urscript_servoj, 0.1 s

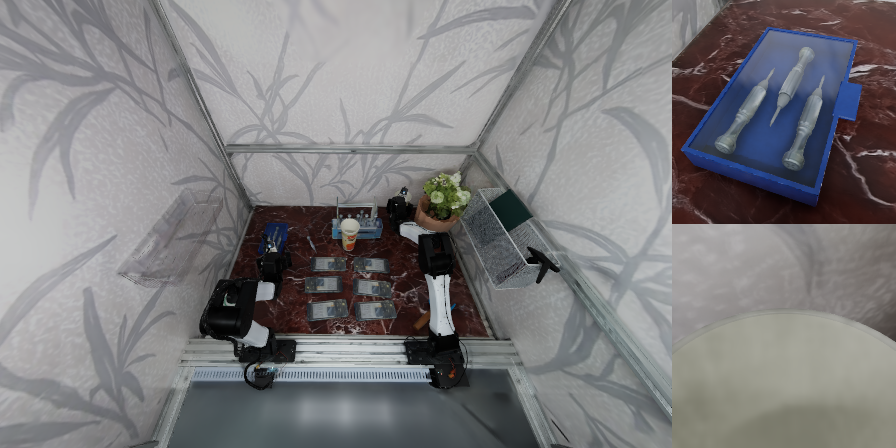R joints 8 138 101 18 30 9, 661 -283 132, 89 -36 -28, -37 -93 2, 78. L joints -3 88 21 40 -19 -6, 370 339 80, 85 28 -44, 29 -96 -5, 94. Camera -111 53 895, 63 1 -77, 1 -100 0
servoj([0.1477, 2.4156, 1.7591, 0.3206, 0.5168, 0.1519]) # right
rq_move(44) # right
servoj([-0.0552, 1.5397, 0.3644, 0.6937, -0.3308, -0.1079]) # left
rq_move(0) # left

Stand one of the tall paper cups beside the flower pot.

servoj([0.1485, 2.4365, 1.7382, 0.3897, 0.5143, 0.1535]) # right
rq_move(50) # right
